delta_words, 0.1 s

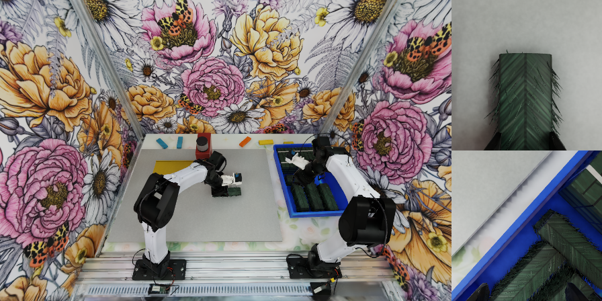R 332 738 470, -23 94 23, 71 0 70, 62. L 4 829 450, 45 89 2, 9 -2 -100, 38. Camera 885, 0 76 65, 100 0 0

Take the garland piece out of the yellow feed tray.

R right 0 open 1 L right 3 down 11 away 5 tipaway 2 ccw 1 close 11
